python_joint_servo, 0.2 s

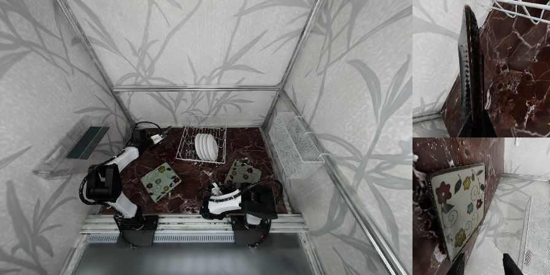R joints 82 93 40 -83 56 47, 152 -214 119, 77 -50 -40, 36 -17 92, 39. L joints 0 96 64 -6 12 61, 476 270 168, 77 -21 -60, -62 -48 -63, 7. Camera -127 -72 905, 64 1 -77, 0 -100 -1
right.servo_j([1.435, 1.626, 0.705, -1.448, 0.975, 0.828])
right.gripper.move(0.039)
left.servo_j([0.003, 1.678, 1.118, -0.098, 0.212, 1.062])
left.gripper.move(0.007)

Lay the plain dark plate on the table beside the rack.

right.gripper.move(0.040)
left.servo_j([0.051, 1.775, 1.010, 0.283, 0.047, 1.224])
left.gripper.move(0.000)
